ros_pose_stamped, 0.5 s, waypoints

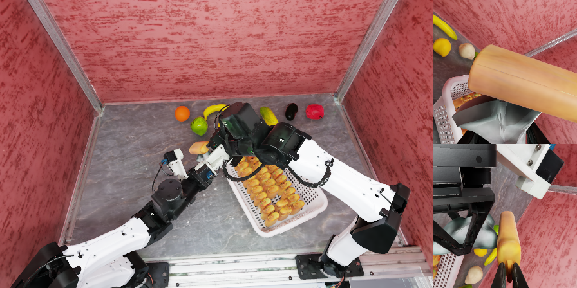R 282 49 303, 45 58 -68, 40 55 74, 5. L 273 58 225, 81 -59 -8, -23 -43 87, 41. Camera -107 44 890, 56 -1 -83, -5 -100 -2
right_pose: {position: {x: 0.2821, y: 0.0490, z: 0.3032}, orientation: {x: 0.288, y: 0.869, z: 0.379, w: 0.136}}
right_gripper: {position: 0.0051}
left_pose: {position: {x: 0.2729, y: 0.0585, z: 0.2250}, orientation: {x: 0.717, y: 0.159, z: 0.449, w: 0.509}}
left_gripper: {position: 0.0408}

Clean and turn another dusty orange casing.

right_pose: {position: {x: 0.2635, y: 0.0247, z: 0.3196}, orientation: {x: 0.292, y: 0.878, z: 0.359, w: 0.127}}
right_gripper: {position: 0.0000}
left_pose: {position: {x: 0.2749, y: 0.0616, z: 0.2233}, orientation: {x: 0.716, y: 0.170, z: 0.453, w: 0.503}}
left_gripper: {position: 0.0300}
